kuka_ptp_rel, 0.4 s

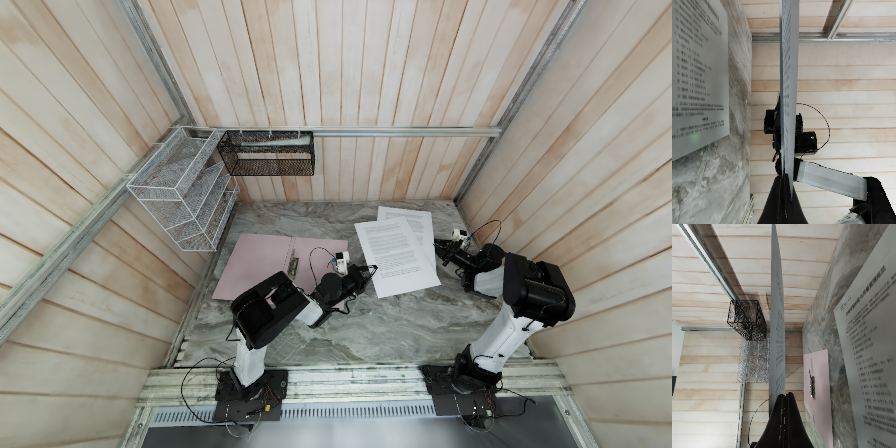R joints -21 112 38 71 -69 87, 409 -299 135, 68 73 -1, -1 -1 -100, 0. L joints -48 113 37 76 10 -90, 301 -73 134, 53 -85 1, 0 1 100, 1. Camera -50 62 802, 63 -1 -77, -2 -100 0

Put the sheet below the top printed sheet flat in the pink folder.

R: PTP_REL {A1 0.02, A2 -0.10, A3 0.01, A4 -0.23, A5 -0.01, A6 -0.09}
R: GRIP(0.0)
L: PTP_REL {A1 0.02, A2 -0.32, A3 -0.09, A4 -0.46, A5 0.07, A6 0.15}
L: GRIP(36.2)
